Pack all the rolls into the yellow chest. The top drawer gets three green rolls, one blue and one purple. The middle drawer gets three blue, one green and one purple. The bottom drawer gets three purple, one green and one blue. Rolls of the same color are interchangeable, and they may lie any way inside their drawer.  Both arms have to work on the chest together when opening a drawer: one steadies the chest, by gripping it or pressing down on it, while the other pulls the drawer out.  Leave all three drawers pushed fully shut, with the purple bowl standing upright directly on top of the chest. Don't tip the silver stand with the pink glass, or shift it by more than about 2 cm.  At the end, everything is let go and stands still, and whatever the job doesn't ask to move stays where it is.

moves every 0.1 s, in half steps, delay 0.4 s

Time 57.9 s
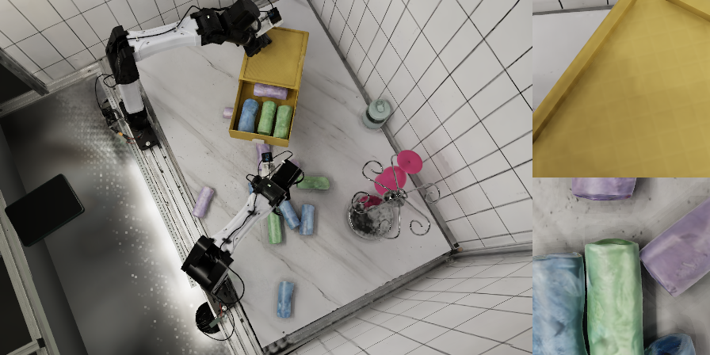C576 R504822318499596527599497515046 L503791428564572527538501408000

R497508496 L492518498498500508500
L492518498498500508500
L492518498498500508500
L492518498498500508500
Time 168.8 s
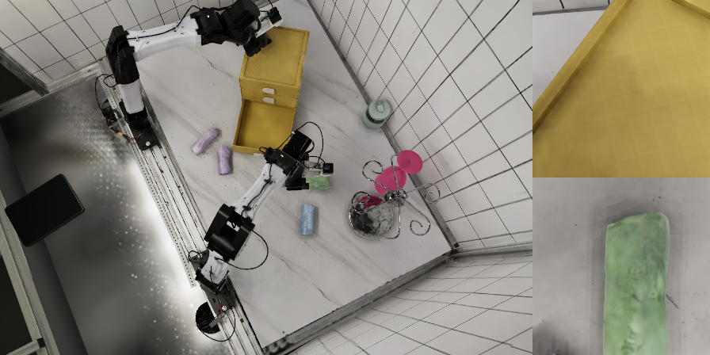C576 R532826328540591502499503400067 L503791428564572527539501408000

R501508494494502499500 L494518495498500508500
L493518496497500505500
L493518496498500508500
L494518495498500508500
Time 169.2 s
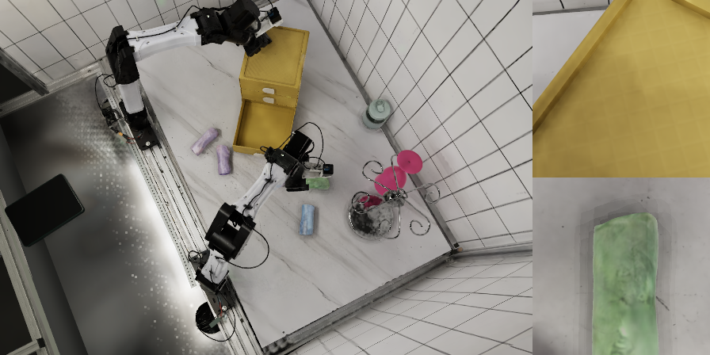C576 R532827327540591499497500400067 L503791428564572527539501408000

L494518495499500506500
L494516495497500505500
L493518496496500507500
R512528504 L494518495498500508500
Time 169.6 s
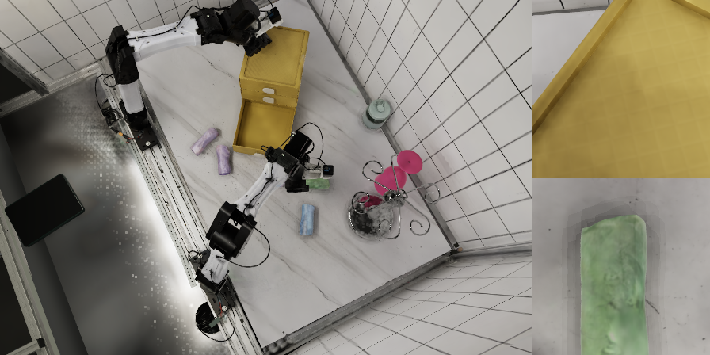C576 R532828326541591496496497400067 L503791428564572527539501408000

R524556506 L494518495499500506500
R526566506 L493518496497500505500
R531580500 L493518496496500507500
R533584497 L494518495498500508500
R525562499 L494518495499500506500
R518554500504494502500 L493518496497500505500
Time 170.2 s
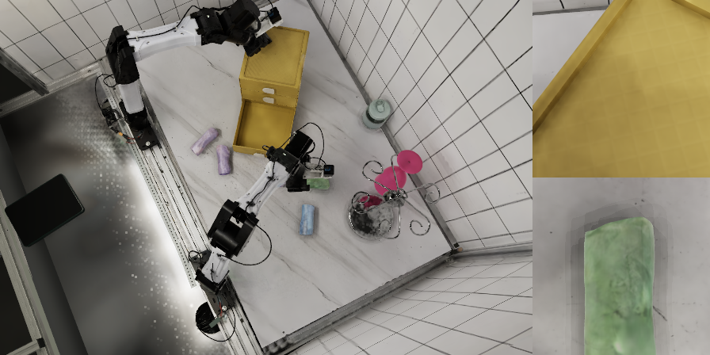C576 R534832327541591496496497400067 L503791428564572527539501408000

R513546502504494500500 L493518496496500507500
R508546502504494500460 L494518495498500508500
R503550499501496503460 L494518495498500508500
R496540498501496503465 L494518495497500505500
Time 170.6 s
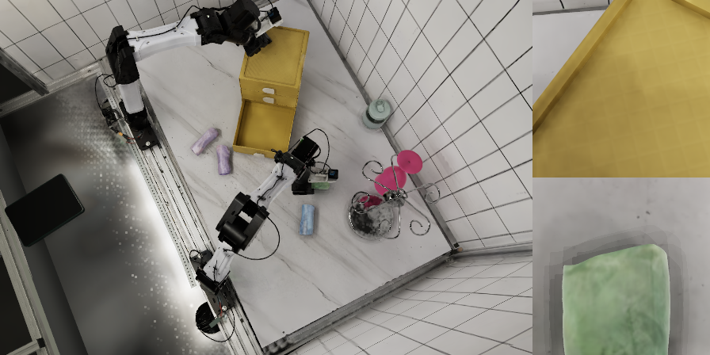C576 R538843326541591494495496400067 L503791428564572527539501408000

R494532495500496504483 L493518496497500505500
R493494492499496506483 L493518496498500508500
R491456491499496506484 L494518495498500508500
R491420491499496506490 L493518496496500507500
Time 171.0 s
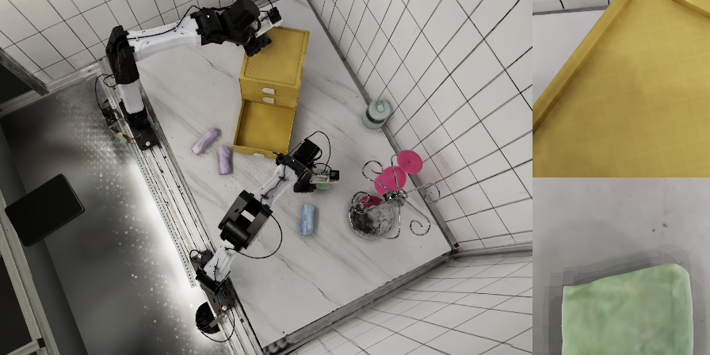C576 R541846327543590497495499400032 L503791428564572527539501408000

R496382495 L493518496496500507500
R498394499 L494518495498500508500
R497420496 L494518495499500506500
R491456491 L493518496496500507500
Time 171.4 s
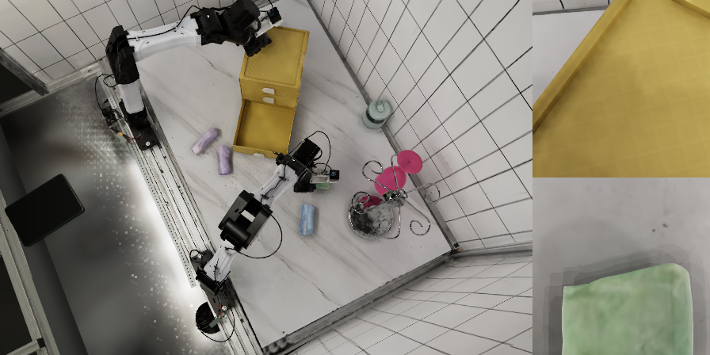C576 R540846327542591495496497400032 L503791428564572527539501408000

R490478488 L493518496496500507500
R496480495 L494518495498500508500
R500482500 L494518495498500508500
R501488503 L494518495497500505500
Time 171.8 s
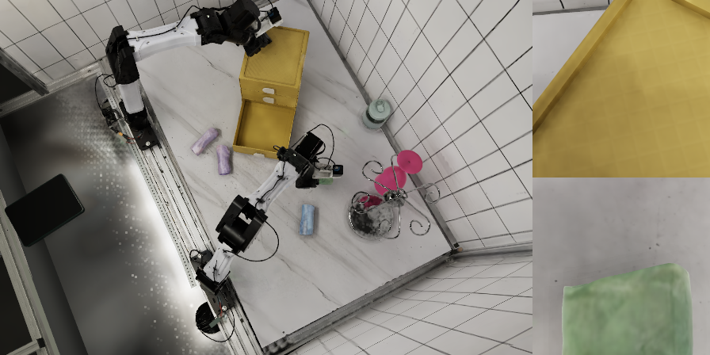C576 R540834327541591496496497400032 L503791428564572527539501408000

L494518495496500507500
R501506503 L493518496498500508500
R501508503 L494518495498500508500
R501506503 L493518496497500505500
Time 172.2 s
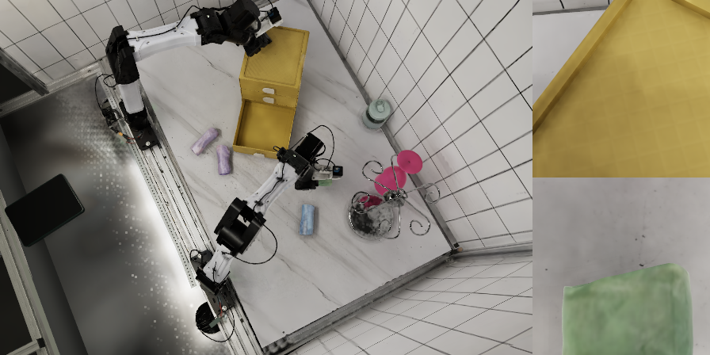C576 R540831326540592497497497400032 L503791428564572527539501408000

R502506501 L494518495497500505500
R502504501 L494518495498500508500
L494518495498500508500
L493518496497500505500
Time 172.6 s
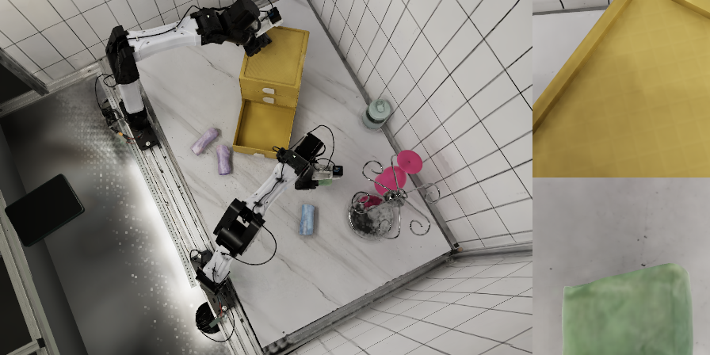C576 R540831326540591497498498400032 L503791428564572527539501408000

R473470536522504489490 L493516496497500505500
R447434569545508478490 L494518495498500508500
R420414603568512476490 L494518495498500508500
R408396637584514476490 L493518496497500505500
R409414651592516482490 L493518496497500505500
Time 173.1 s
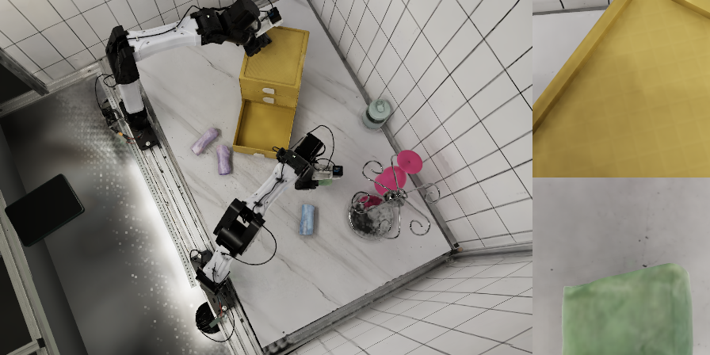C576 R540831327541591498497499400031 L503791428564572527539501408000

R409444651591516493490 L494518495498500508500
R406470649592516500490 L494518495498500508500
R404474653594516501490 L493518496496500507500
R415480652592516500490 L493518496497500505500
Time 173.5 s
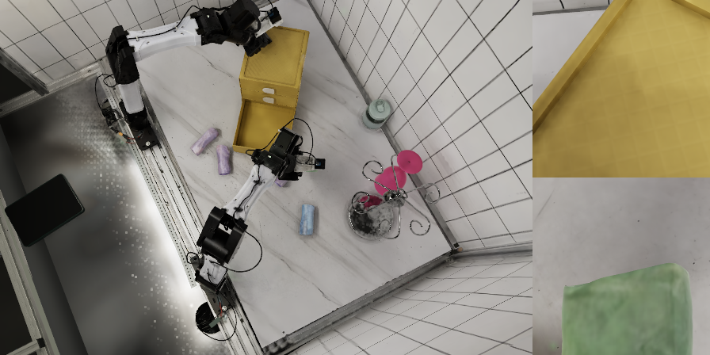C576 R526822340550584521497526404031 L503791428564572527539501408000

R429490652588516500490 L494518495499500506500
R470534629563514501490 L494518495498500508500
R502570602540512500490 L493518496496500507500
R522584585525510499490 L493518496497500505500
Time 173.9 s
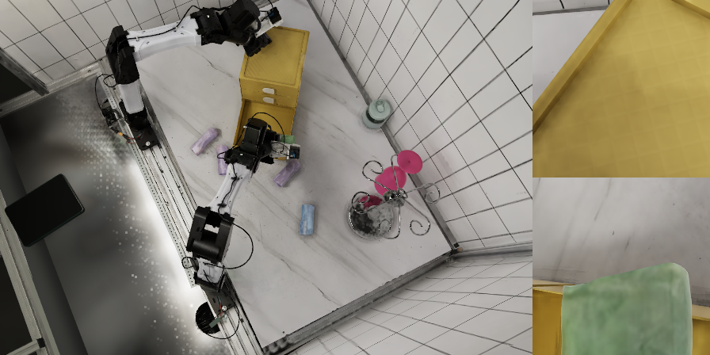C576 R509820360551570550494561421031 L503791428564572527539501408000

R528576586521508498490 L494518495498500508500
R524544575520508497490 L494518495498500508500
R521524560518506496490 L493518496496500507500
R517502538515506497490 L494518495497500505500
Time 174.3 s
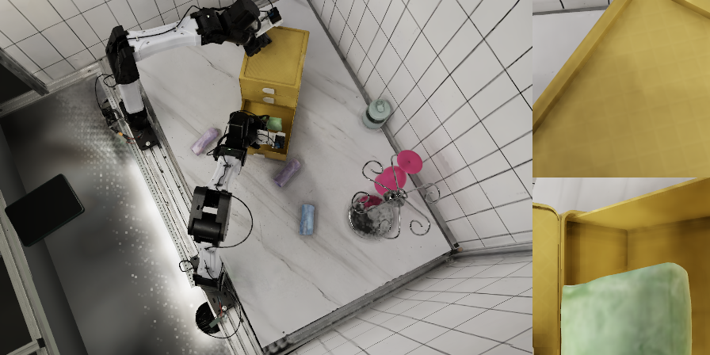C576 R501830378552557564491578438031 L503791428564572527539501408000

R514492525513506497490 L494518495498500508500
R512494515510506498490 L493518496498500508500
R510498512508506497490 L493518496496500507500
R510500512505504498490 L494518495496500507500
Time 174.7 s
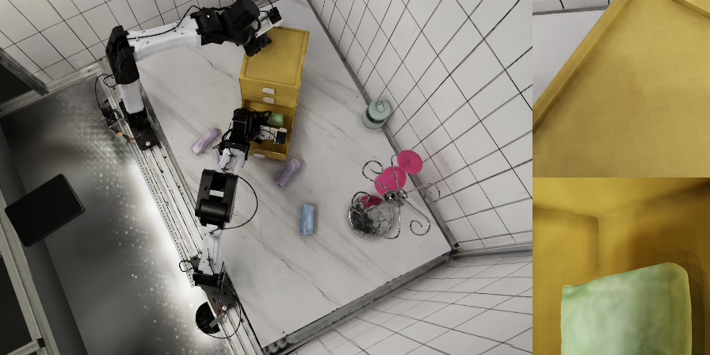C576 R503841387553554565491580441031 L503791428564572527539501408000

R510502512505504498490 L494518495498500508500
R507504508505504498490 L494518495499500506500
R506504505 L493518496497500505500
L493518496496500507500
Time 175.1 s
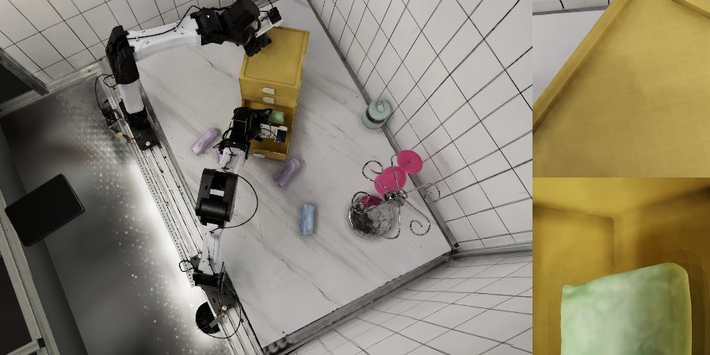C576 R504840388553552567491582443031 L503791428564572527539501408000

L494518495498500508500
L494518495497500505500
L493516496497500505500
L494518495498500508500
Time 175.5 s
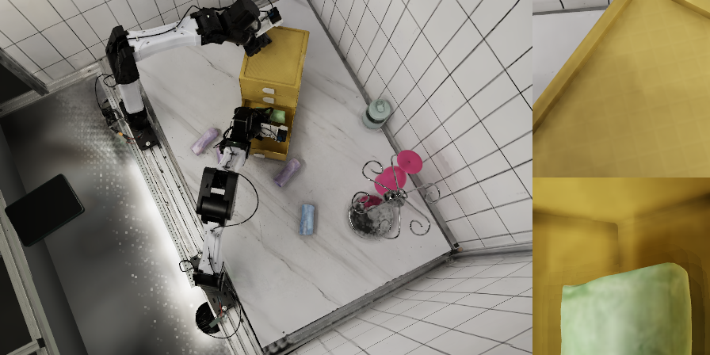C576 R505840389555550567490583445031 L503791428564572527539501408000

L494518495498500508500
L493518496498500508500
R498500499499500502517 L493516496497500505500
R498500499497500501517 L494518495498500508500
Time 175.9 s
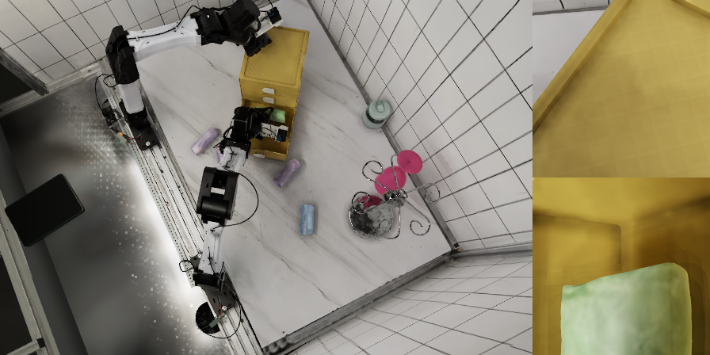C576 R505840389555550567491584446031 L503791428564572527539501408000

R498500499497500501513 L494518495498500508500
R498508495 L493518496498500508500
R496510494 L493518496498500508500
R498506495 L493516496499500506500
R493460470 L493518496498500508500
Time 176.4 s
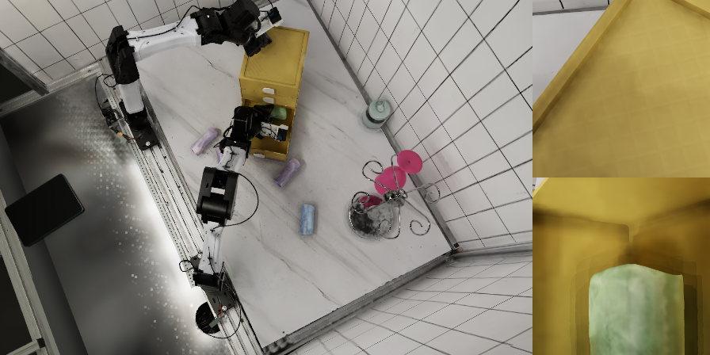C576 R505839390556549567490584447046 L503791428564572527539501408000

R489412443 L493518496498500508500
R484370418 L493518496498500508500
R483328415 L493518496498500508500
R468356423491476487500 L493518496498500508500
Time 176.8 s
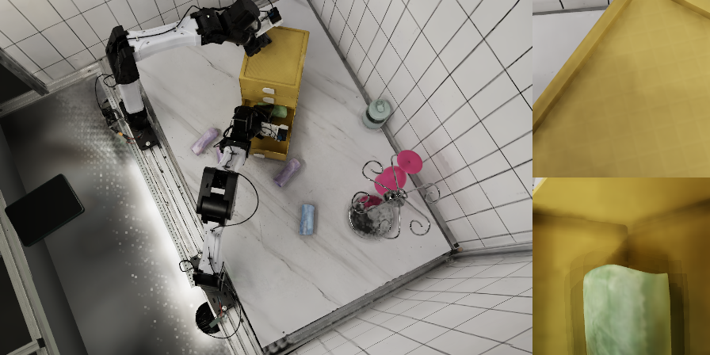C576 R505839390555549567490584446047 L503791428564572527539501408000

R452418419469452477500 L493518496499500506500
R435490417441428465500 L493518496499500506500
R422524420426414460500 L493518496498500508500
R417526421422404455523 L493518496498500508500
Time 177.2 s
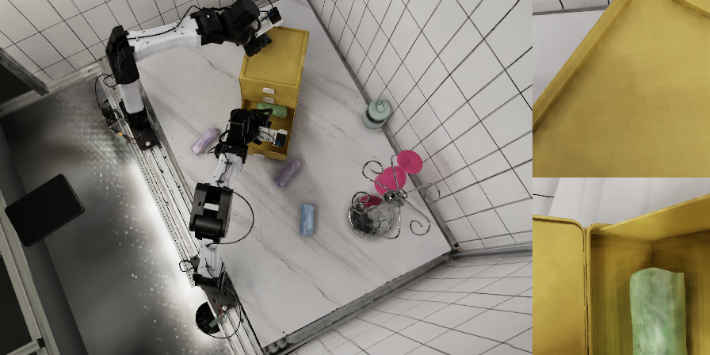C576 R503821379555550566491583445047 L503791428564572527539501408000

R415514421423398452523 L493516496499500506500
R409510418430392453513 L493518496499500506500
R408512412435388456500 L493518496498500508500
R402518410441380461500 L493518496498500508500
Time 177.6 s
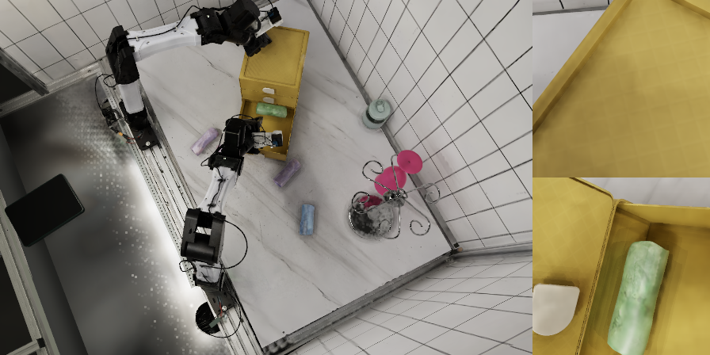C576 R496816367544560567520566428052 L503791428564572527539501408000

R399520408448374466500 L493518496498500508500
R397518407451370468500 L493518496498500508500
R395514406454370472500 L493518496498500508500
R402532423461382476500 L493518496499500506500
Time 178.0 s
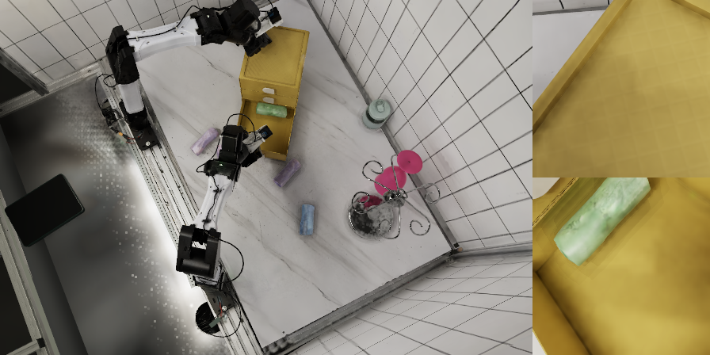C576 R487816356528574561565532431070 L503791428564572527539501408000

R411548441467394481500 L493518496498500508500
R438546468480426490500 L493518496498500508500
R456546484488454496500 L493518496498500508500
R471538490492474503500 L493518496498500508500
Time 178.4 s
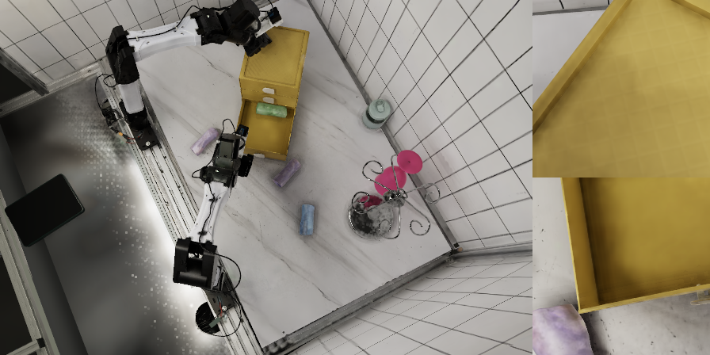C576 R475819344509586550596506473070 L503791428564572527539501408000

R476522494495482504500 L493518496498500508500
R476510499500486504500 L493518496498500508500
R478506500502490505500 L493518496498500508500
R479504498502490505500 L493518496498500508500
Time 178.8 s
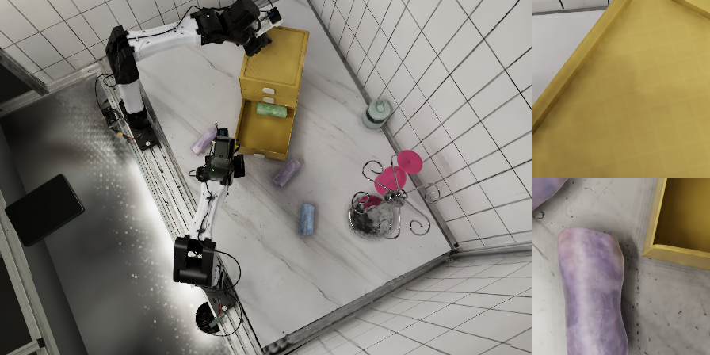C576 R469825340500591541600497505070 L503791428564572527539501408000

R479504498502492505500 L493518496498500508500
R481504497502492505500 L493518496498500508500
R487502498501494503500 L493518496498500508500
R493500501 L493518496498500508500
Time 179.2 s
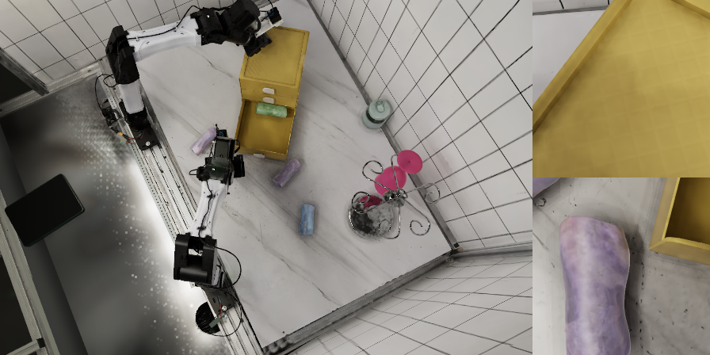C576 R468826340499592540600497509070 L503791428564572527539501408000

R497496501 L493518496499500506500
L493518496499500506500
L493518496498500508500
L493518496498500508500
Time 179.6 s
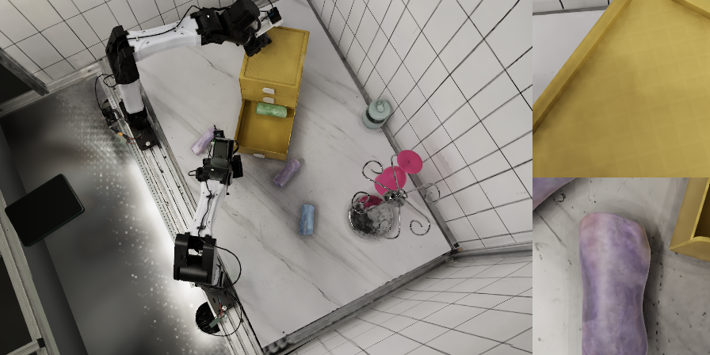C576 R466827339496592539599499512070 L503791428564572527539501408000

R499526511 L493518496498500508500
R495554522 L493518496498500508500
R493570528500498500500 L493518496498500508500
R494584533 L493518496498500508500
R498584539 L493518496498500508500
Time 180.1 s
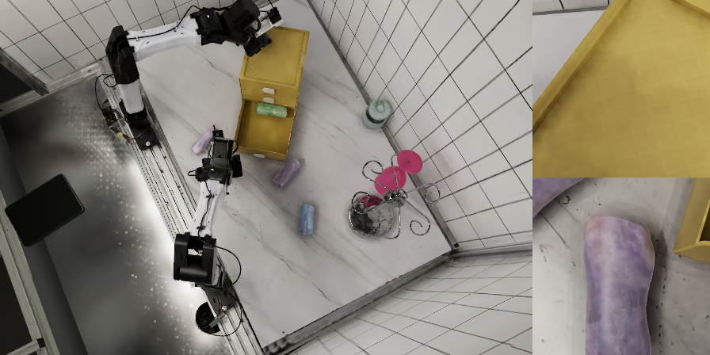C576 R465827340496592540599499513070 L503791428564572527539501408000

R500570540 L493518496498500508500
R501560534 L493518496499500506500
R502542523504504500460 L493518496498500508500
R503532517504504500460 L493518496498500508500
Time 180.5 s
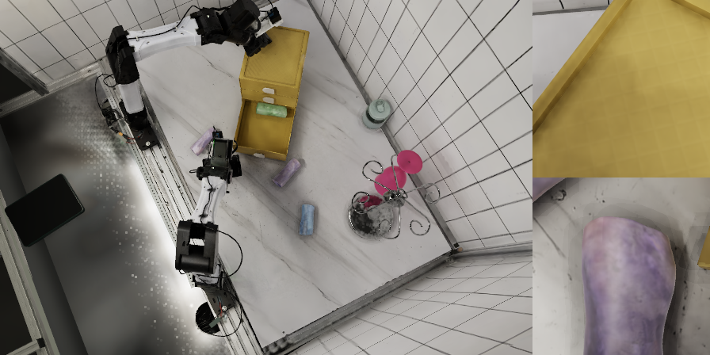C576 R464838342495592538599500514070 L503791428564572527539501408000

R502522510503504499463 L493518496498500508500
R503520504500504500481 L493518496498500508500
R493484501496504500483 L493518496498500508500
R483450503496504500483 L493518496498500508500
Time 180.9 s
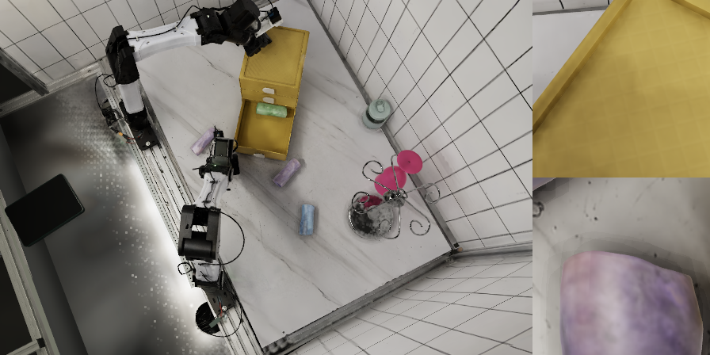C576 R464846346495592540599499515042 L503791428564572527539501408000

R475416505496504500483 L493518496499500506500
R475384514 L493518496498500508500
R489402512503508499490 L493518496498500508500
R501440503499508497490 L493518496498500508500
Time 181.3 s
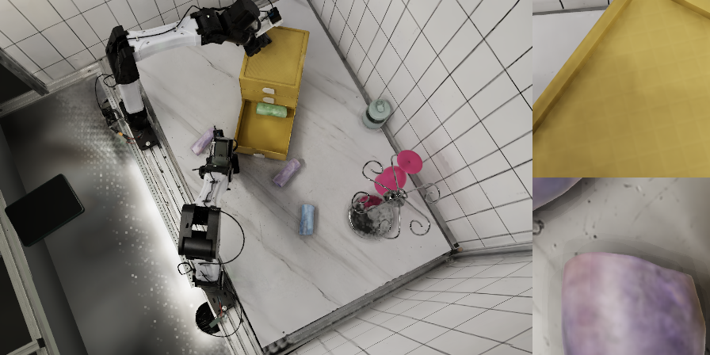C576 R463846347494591541599499515032 L503791428564572527539501408000

R508480488494508499490 L493518496499500506500
R508496488492508498490 L493518496498500508500
R508492497496506498490 L493518496498500508500
R510488503501506498490 L493518496499500506500
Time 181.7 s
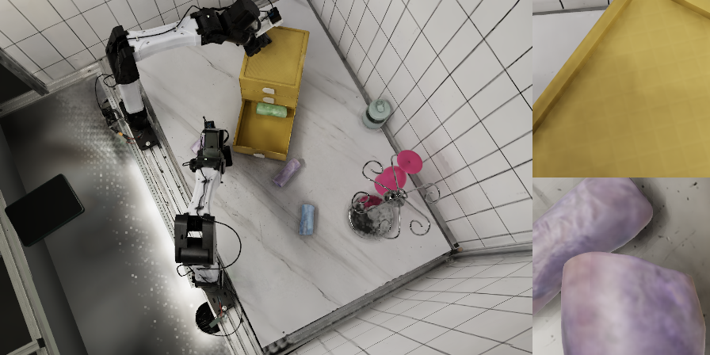C576 R458832350493590543599500517032 L503791428564572527539501408000

R508488506503506499490 L493518496498500508500
R507488508 L493518496498500508500
R505490507 L493518496498500508500
R504492506 L494518495498500508500
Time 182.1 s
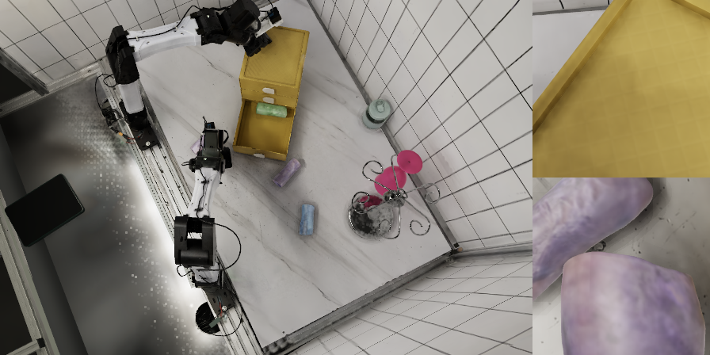C576 R458833348494592539599500516032 L503791428564572527539501408000

R501494503 L493518496499500506500
L493518496498500508500
L493518496498500508500
L493518496498500508500
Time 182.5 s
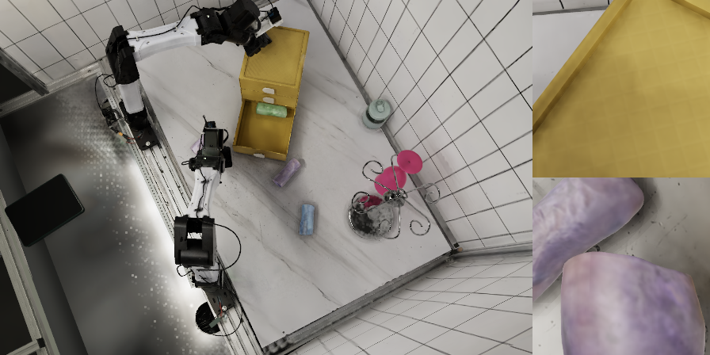C576 R459832349495592539599500514032 L503791428564572527539501408000

L493518496499500506500
R538460517505508491490 L493518496498500508500
R578426536511518483490 L493518496498500508500
R620412555515526476490 L493518496498500508500
R648422558512530472490 L493518496498500508500
R658464551504530471490 L493518496499500506500
R658504551497528471490 L493518496498500508500
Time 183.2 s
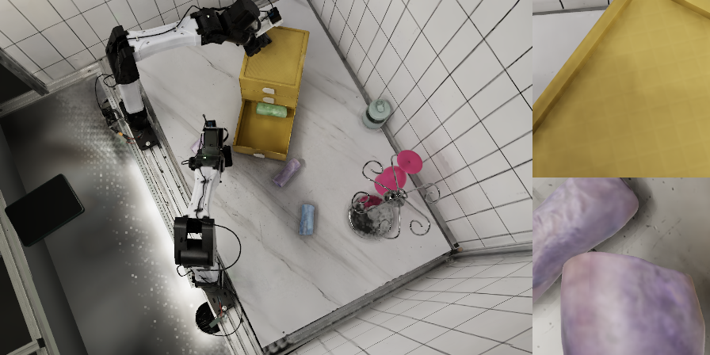C576 R460829350496591541599498512032 L503791428564572527539501408000

R658544551491526473490 L493518496498500508500
R659554554493526474490 L493518496498500508500
R623582536488518480490 L493518496498500508500
R584606520482510486490 L493518496498500508500
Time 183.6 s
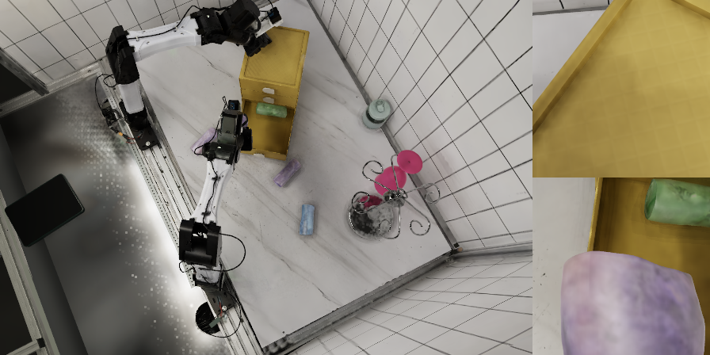C576 R483811362516584552599486493032 L503791428564572527539501408000

R547636501476502494490 L493518496499500506500
R530650493471498499490 L493518496498500508500
R522628493479496501490 L493518496498500508500
R521604490487498500490 L493518496498500508500
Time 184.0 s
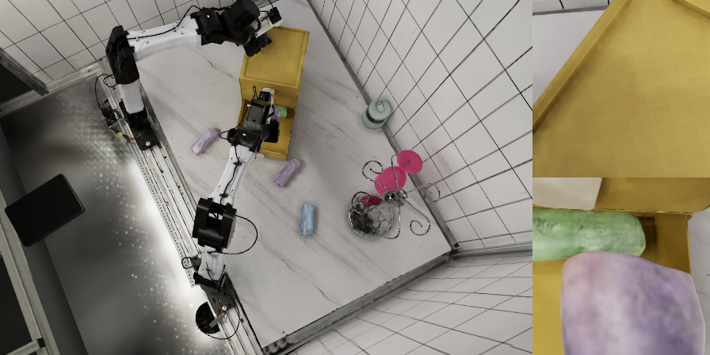C576 R505817368531583546595475480032 L503791428564572527539501408000

R516570490492498498490 L493518496498500508500
R511552492494498499490 L493518496499500506500
R505546494494498499490 L493518496498500508500
R505548491491498500490 L493518496498500508500
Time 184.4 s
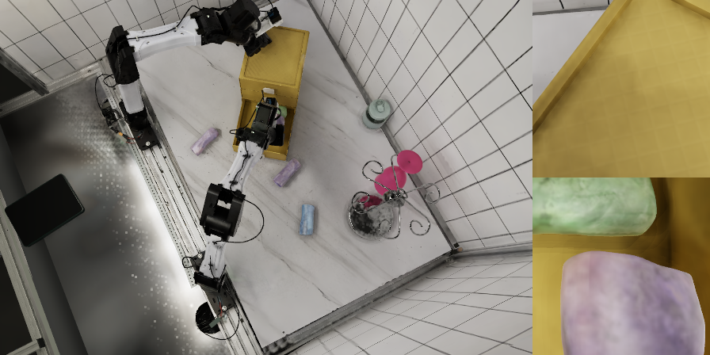C576 R509835368532587537595473482032 L503791428564572527539501408000

R504550488491498500490 L493518496499500506500
R502550487490498502490 L493518496498500508500
R502546487490498502490 L493518496498500508500
R503532490493500501490 L493518496499500506500
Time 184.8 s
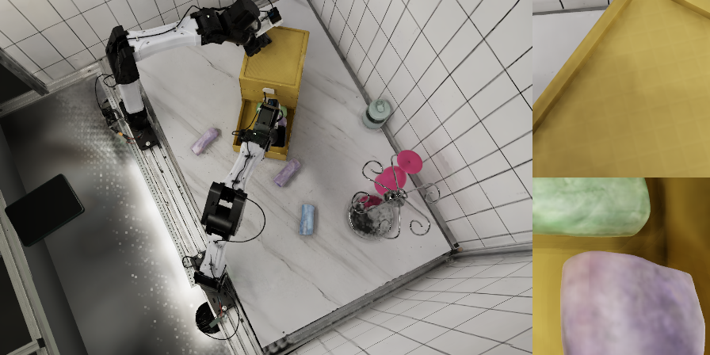C576 R511835369532586538594473482032 L503791428564572527539501408000

R502514496 L493518496499500506500
L493518496498500508500
R501494503 L493518496498500508500
R499496502 L493518496499500506500
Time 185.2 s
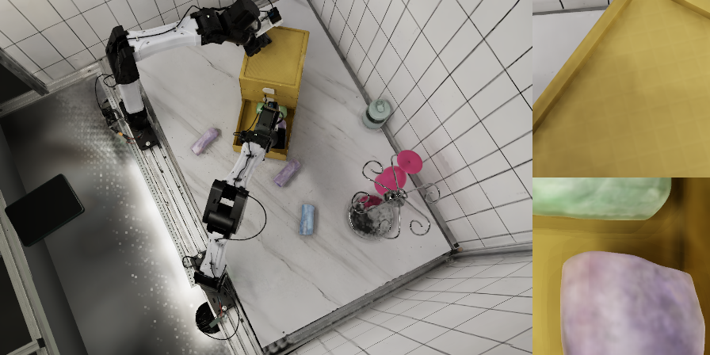C576 R511840367531588535595473484032 L503791428564572527539501408000

R500496500 L493518496498500508500
L493518496498500508500
L493518496499500506500
L493518496498500508500
